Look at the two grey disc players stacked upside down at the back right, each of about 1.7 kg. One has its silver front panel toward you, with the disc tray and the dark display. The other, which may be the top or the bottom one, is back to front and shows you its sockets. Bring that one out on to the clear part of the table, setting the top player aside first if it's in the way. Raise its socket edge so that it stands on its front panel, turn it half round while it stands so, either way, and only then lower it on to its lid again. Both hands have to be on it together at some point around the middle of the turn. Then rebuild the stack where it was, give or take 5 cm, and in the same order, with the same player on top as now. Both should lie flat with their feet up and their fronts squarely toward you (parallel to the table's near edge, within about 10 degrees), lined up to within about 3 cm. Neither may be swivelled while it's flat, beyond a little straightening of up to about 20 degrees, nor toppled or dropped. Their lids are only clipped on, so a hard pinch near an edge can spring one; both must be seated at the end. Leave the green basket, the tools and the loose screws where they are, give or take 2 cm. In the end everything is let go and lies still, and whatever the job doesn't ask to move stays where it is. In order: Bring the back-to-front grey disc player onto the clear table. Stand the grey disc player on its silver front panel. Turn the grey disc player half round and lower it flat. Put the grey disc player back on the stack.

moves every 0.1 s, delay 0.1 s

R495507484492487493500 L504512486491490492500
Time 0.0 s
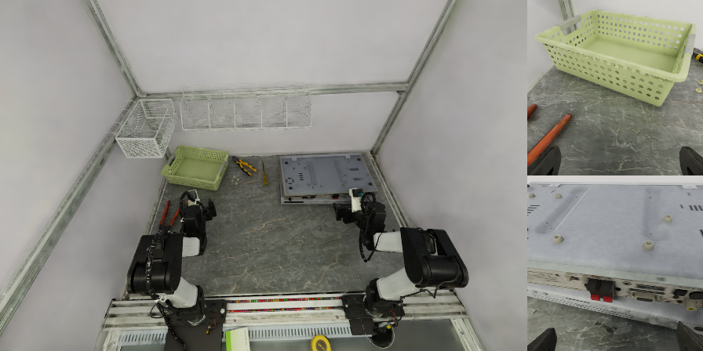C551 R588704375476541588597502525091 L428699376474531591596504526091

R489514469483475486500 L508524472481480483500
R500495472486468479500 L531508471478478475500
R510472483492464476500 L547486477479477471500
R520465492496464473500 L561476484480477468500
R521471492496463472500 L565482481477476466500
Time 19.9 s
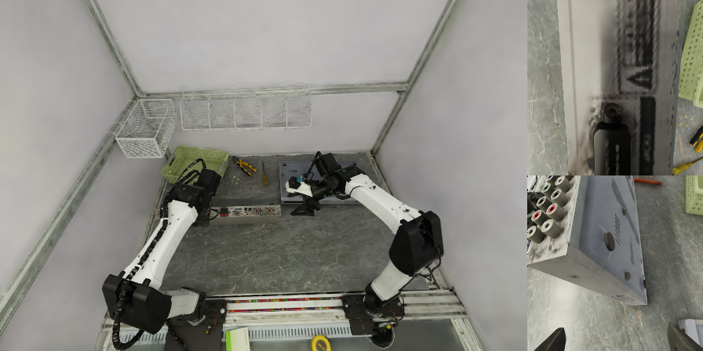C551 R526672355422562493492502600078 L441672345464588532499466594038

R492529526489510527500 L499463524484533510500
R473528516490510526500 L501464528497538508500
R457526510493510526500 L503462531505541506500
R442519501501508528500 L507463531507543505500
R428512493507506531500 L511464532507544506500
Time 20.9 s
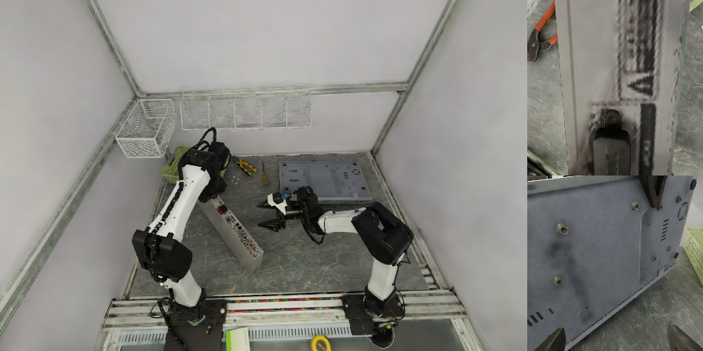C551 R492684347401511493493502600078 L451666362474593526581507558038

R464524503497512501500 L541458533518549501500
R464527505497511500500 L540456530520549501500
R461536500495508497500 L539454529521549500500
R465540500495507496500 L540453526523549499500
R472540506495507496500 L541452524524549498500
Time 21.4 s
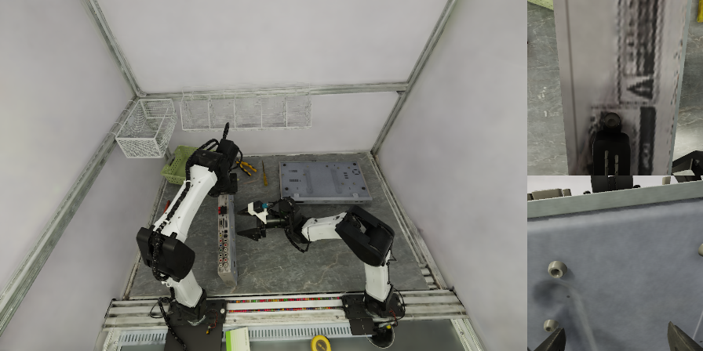C551 R476680340400504493493499600078 L465666366493594533600505505038

R485539505495507497500 L540453514524549497500
R492539499495505497500 L541454504523550495500
R512537492495504497500 L542457489522551493500
R531535488495503497500 L541457475521551491500
R555532484495503496500 L537455462521552490500
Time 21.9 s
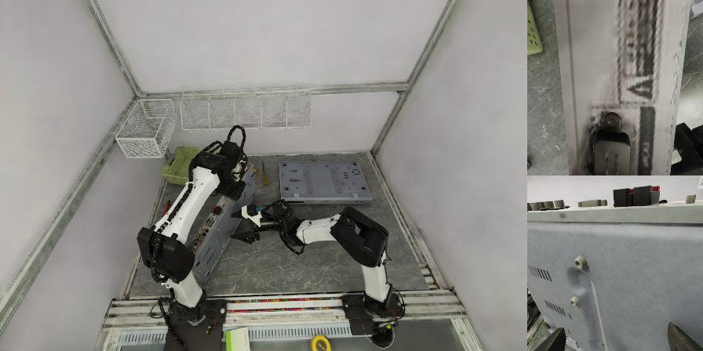C551 R473681337400504492492499600078 L474668362510595529587506451038

R567521483496503498500 L532453456521551489500
R574516485496503499500 L524456455522551490500
R574518482495501499500 L521460455522551490500
R573522481494501497500 L521464457522550489500
R573522480492501497500 L524466459521550487500
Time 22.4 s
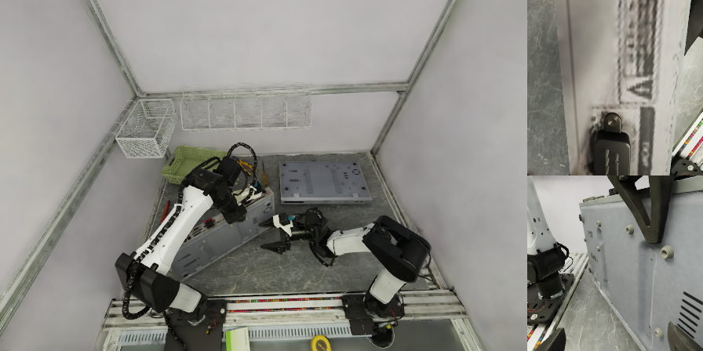C551 R501681328400504492492501600078 L480667339527595516546501411038

R565513487495504499500 L525466469520543486500
R557507494498506501500 L524467480519536485500
R535506503499507501500 L521477491515526488500
R517509502498503500500 L517487498512516491500
R504518501494502498500 L511502496505509496500
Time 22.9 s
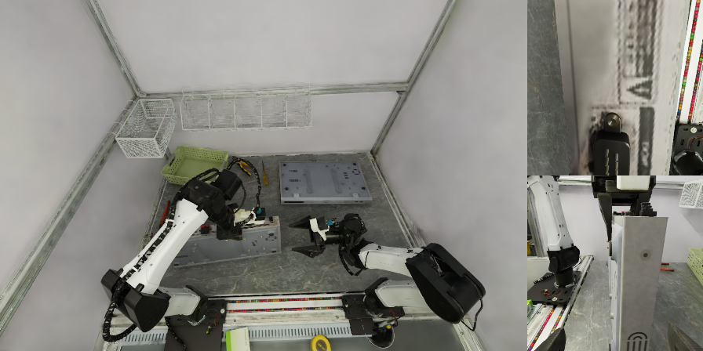C551 R524673324400498495495493600078 L481667325531595503507501400038

R501523503492503496500 L506515491499505500500
R501524506491504496500 L506509495500502498540
R500525507491505496500 L507501499501501496540
R500527508490505496500 L508500501501501496533
R500527509490505496500 L508499501502500496511
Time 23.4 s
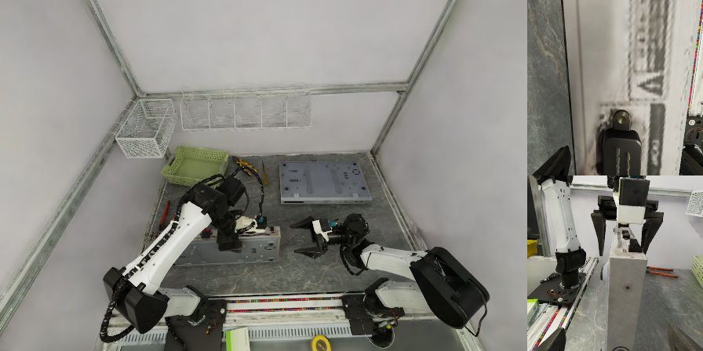C551 R525672322400497491491490599078 L480671322527596499502498400079

R500525509490505496500 L508499501502500496506
R500519508492505497500 L508499502502500496500
R500511507496504498500 L507498502502500496500
R500506504498502499500 L506497502501500496500
R500502503 L505498501500500497500
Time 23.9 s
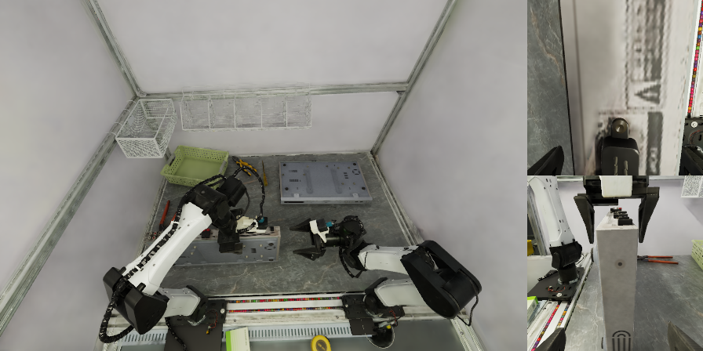C551 R525678324400500495495499600078 L481671322528596500501500400087

L504499500
L502499499
hold
hold
hold
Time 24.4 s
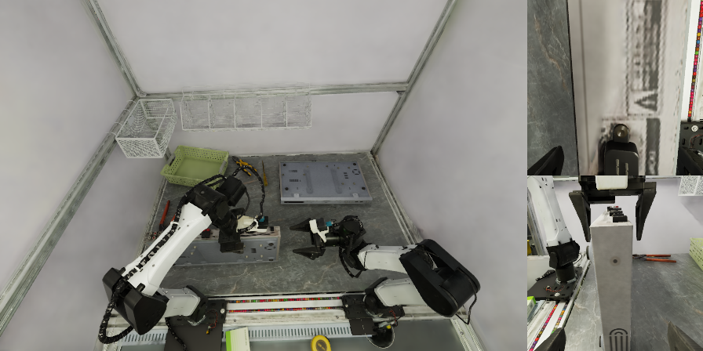C551 R525678324400500496496499600078 L482671322530595500501500400087

hold
R492499504501503500500
R485498509501506500500
R474498508501506500500
R466495505502503501500
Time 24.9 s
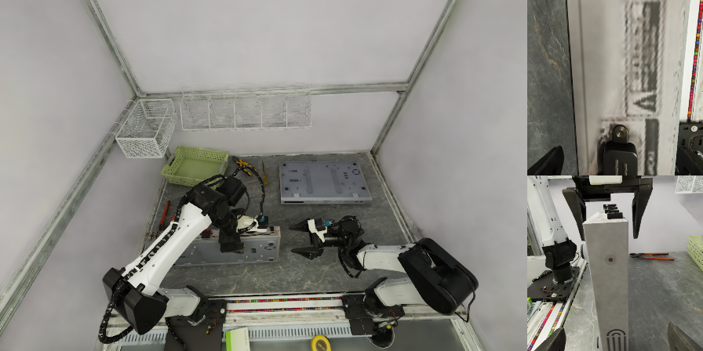C551 R523679325400501498498500600078 L482671322530595500501500400087

R464495502502501501500
R465494501502500501500
R472492499503500502500
R478491498503499502500
R487492500503500502494
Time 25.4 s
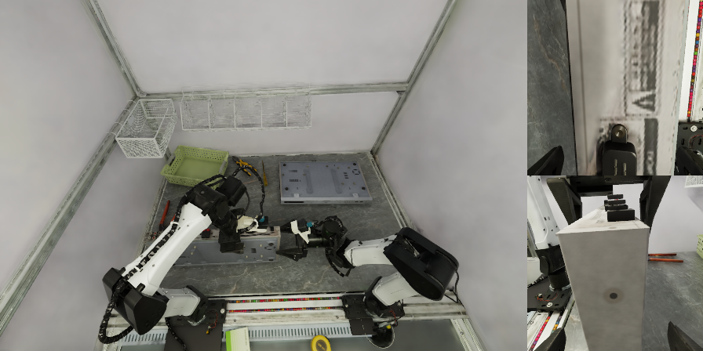C551 R511680324400503496496501600078 L482671322530595500501500400087

R492492501503500502494
R495493501503500502488
R495493500503500502488
R495493500503500502488
R496492500503500502488
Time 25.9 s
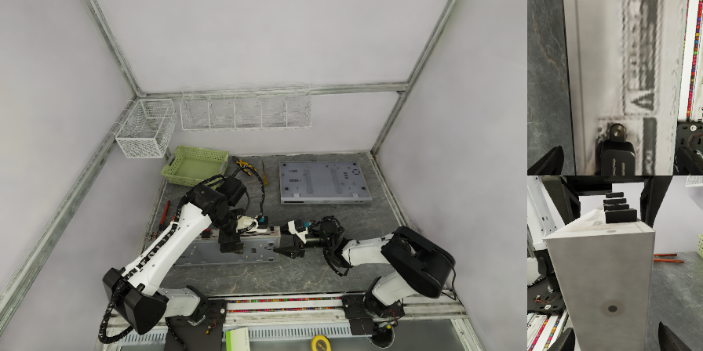C551 R509680324400503496496501600062 L482671322530595500501499400087

R496493499503500502488
R498495499502500502488
R499496499502500501488
R500498500501500501488
R500499501500500500488
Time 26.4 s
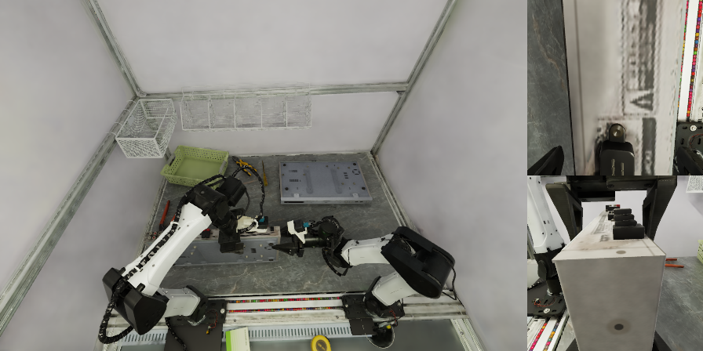C551 R508679324400501496496499600040 L482671322530595500501499400087

R501499502500501500488
R501499502500501500494
R500499502500501500494
R500499502500501500494 L495486505509498503500
R500499501500500500504 L490472508517496506500
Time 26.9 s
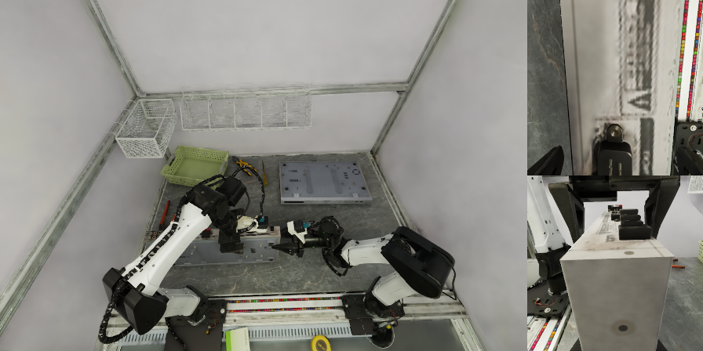C551 R508679323400501495495499600038 L482671322530596500501500400087

R500499500496499500500 L495459510521490501500
R500500499493498500500 L501454509520484496500
R500498506484496500500 L495467508513474493500
R500496514476495500500 L488481507507465492500
R499490528470495502500 L480492507504460490500
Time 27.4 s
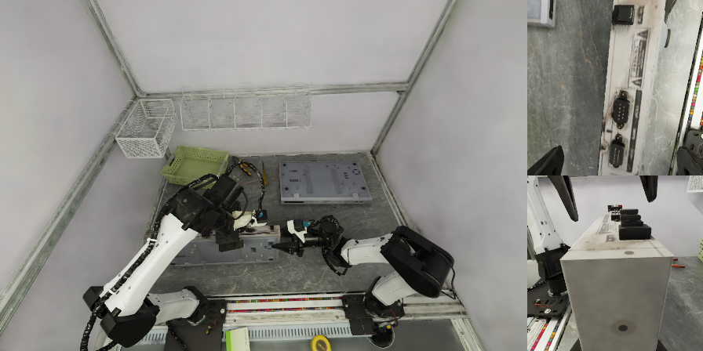C551 R508679325400501496496503600038 L481657323531592523516519403087

R499485536469495504500 L477497507502458489500
R500480540471495506500 L475502509501457487500
R501474540476495508500 L474503511500457487500
R502470538482495510500 L473506512499458486500
R504465538488494513500 L473507513499459486500
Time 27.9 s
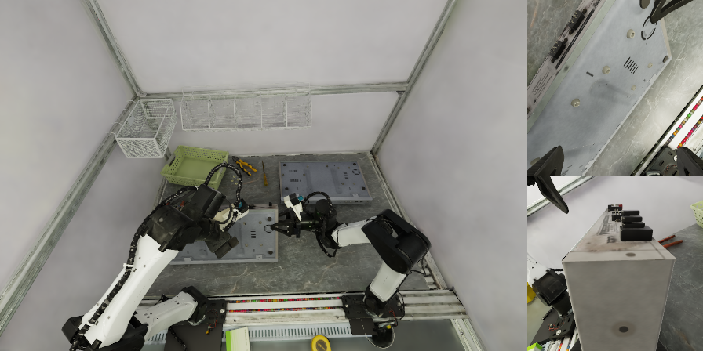C551 R507681342400502497498545589037 L472656321528588538562513423087

R505466538490495513500 L472511513498460485500
R506467537493495514500 L472513513498462485500
R507471535493496513500 L471515514497462484500
R507475535493497512500 L471516514497463483500
R505484534490498508500 L469518516496464483500
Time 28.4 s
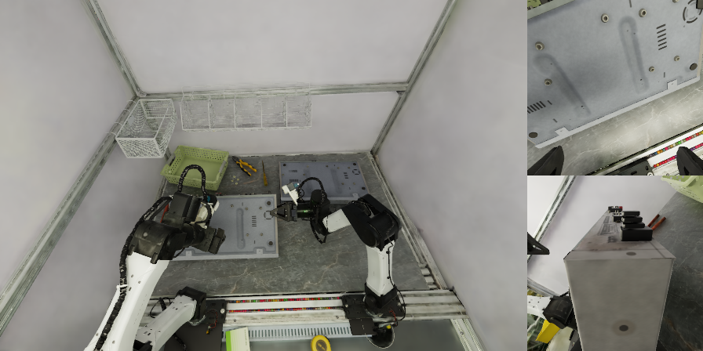C551 R507690356400501497499576565037 L459661322520587545592499461087

R503492534487498504500 L468520516496464482500
R500482530488498502500 L467521517495464482500
R499473527488499500500 L467524517495465482500
R499466521492498501500 L466526517494465481500
R500461519495498503500 L466529517493464481500
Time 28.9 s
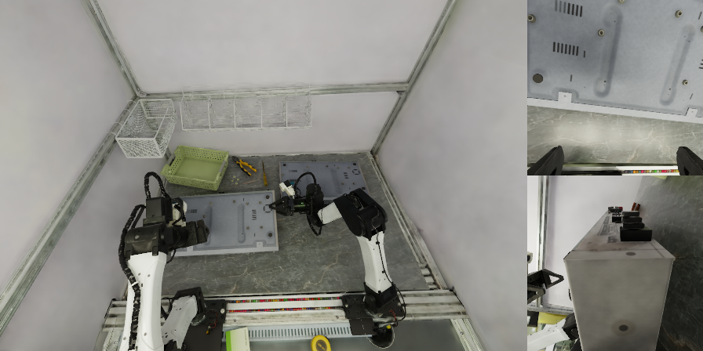C551 R507700367400507497506596527037 L442670325512588546595476520087

R501472517496501501500 L467531516492465480500
R502483517495504498500 L468532515492465480500
R502482518502508495514 L469533514492465479500
R502480520508511491511 L471534513491465478500
R499471520515513489520 L474535511491466477500
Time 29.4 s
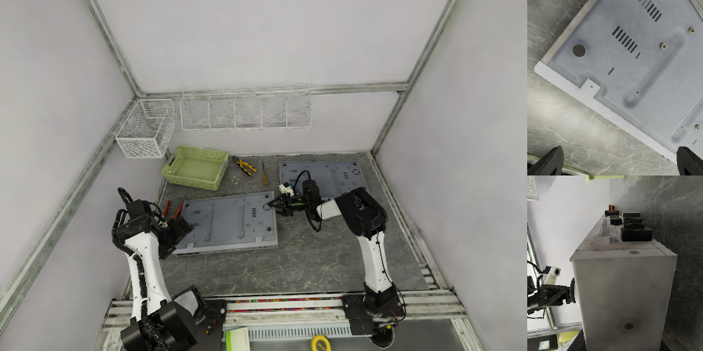C551 R507706371402519501519598502045 L428683328515591538565462566087

R494454518519513488512 L477536510490466476500
R490445519522513488520 L475541511493473482500
R488444521523514488514 L472544514496479488500
R485446521524513488520 L485544505496487491500
R483445521525512489513 L498542496494493491500
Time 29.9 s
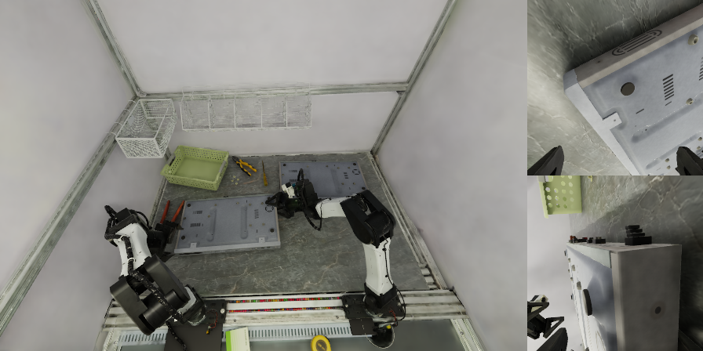C551 R507710374413545521547588501078 L417698331524591533526461589087

R478440514525506494507 L504527494496497494500
R473435508524501499500 L504515496498498496500
R488447502517497502500 L502507499
R502459498511494504500 L502506498
R520476494503496502500 L503506497
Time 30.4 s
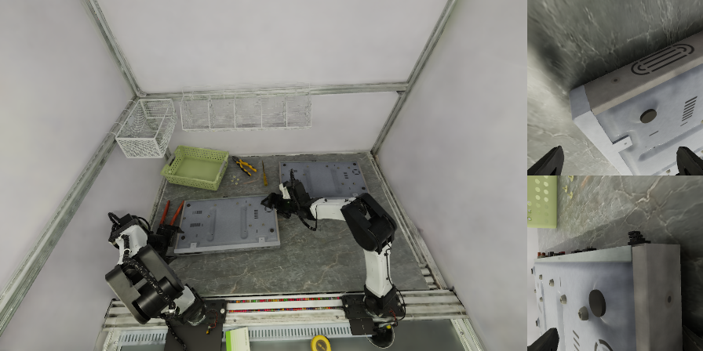C551 R505712375428560533565576504088 L416706331526591532521463591087

R533494489497499499500 L504505496499499497500
R526493490 L503504497
R515499487497497500500 L502503498
R505506484496496500500 L501502499
R503506483496495500500 L501502499
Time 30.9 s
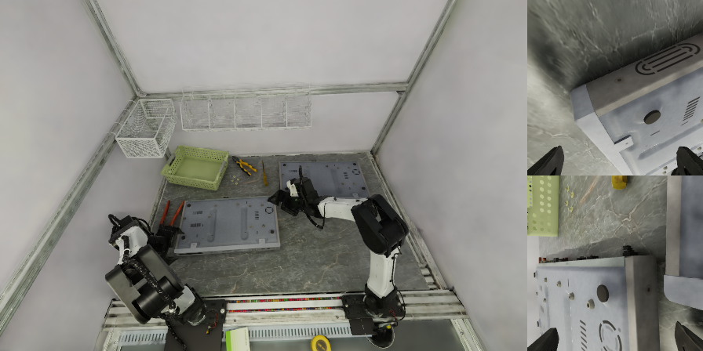C551 R513708377429560536566575503089 L417707330527591532519463591087

R502505484496495500500
R502503485496495500500
R502502488497496501500
R501499493
R500498497
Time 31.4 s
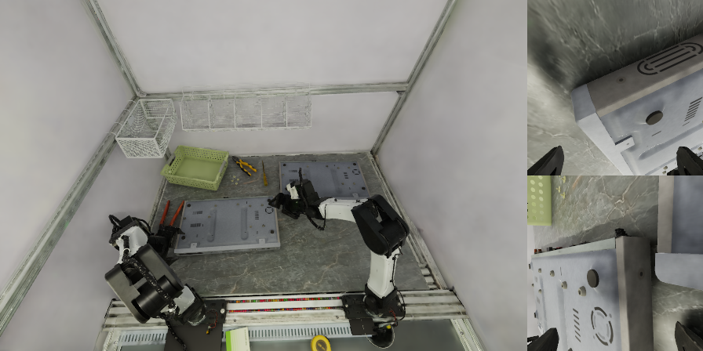C551 R514710373428562531566575503089 L417707330528591531519463591087

hold
hold
hold
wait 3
R507497487503491490500
R513495474505481480500
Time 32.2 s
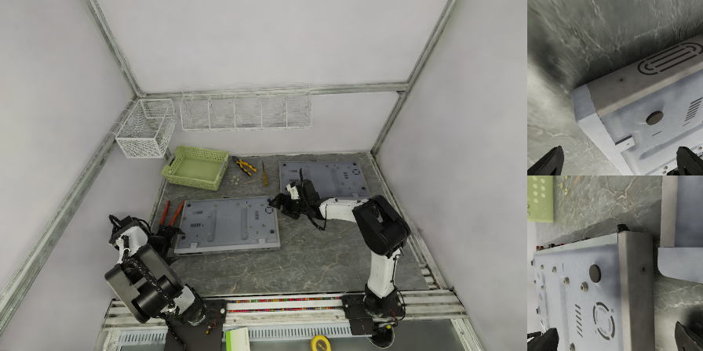C551 R514710372427561531565576503089 L417707330528591531519463591087

R510485473514472474500
R504477479522465471500
R499480481527461470500
R496487476528459468500
R497496471527458466500
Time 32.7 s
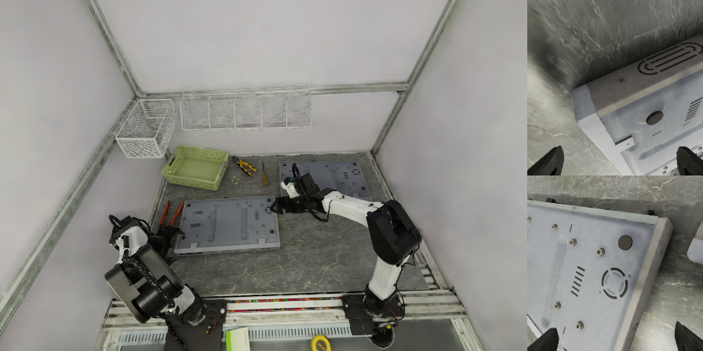C551 R517702367435573523575555538089 L417707330528591531519463591087

R498499471528459465500
R498501471529459465500
R498502471529459465500
R497503472529459466500
R497503474530460466500
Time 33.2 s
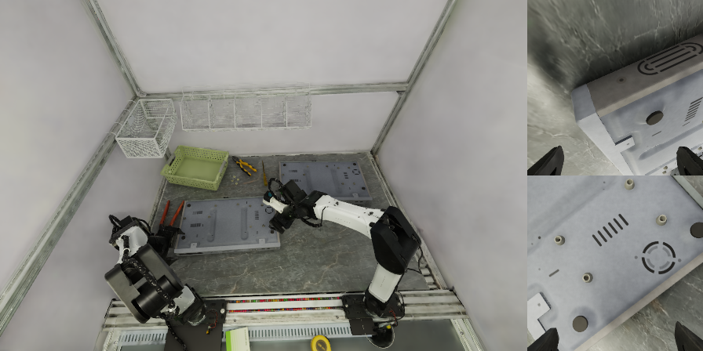C551 R514701354456588521548503588089 L417707330528591531519463591087

R496505474529462468500
R496507473527464470500
R499513471518473476500
R502518470510482482500
R505514482505492489500
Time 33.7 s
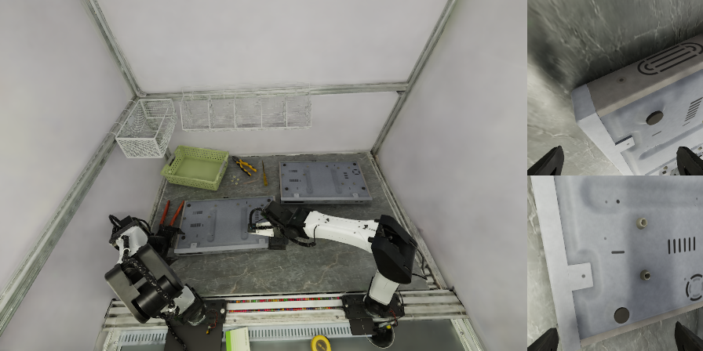C551 R508702341471591530497467594089 L417707330528591531519463591087

R506508491503497493500
R505503499503500495500
R504502500502501497500
R504502499502501497500
R503502499501501497500
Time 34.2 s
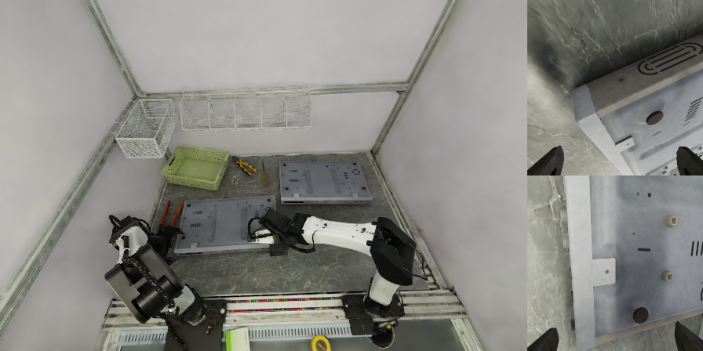C551 R509704338474591531490465593089 L417707330528591531519463591087

R503502498
R502502498
R501502498
R501502499
hold
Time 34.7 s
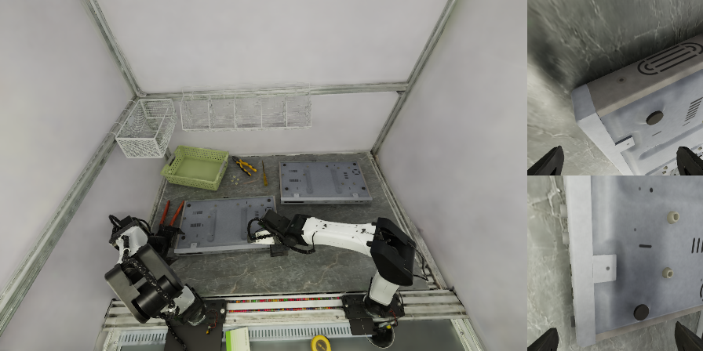C551 R510704338476591533489464593089 L417707330528591531519463591087

hold
hold
hold
hold
R494505501501500502500 L495505506501498501500
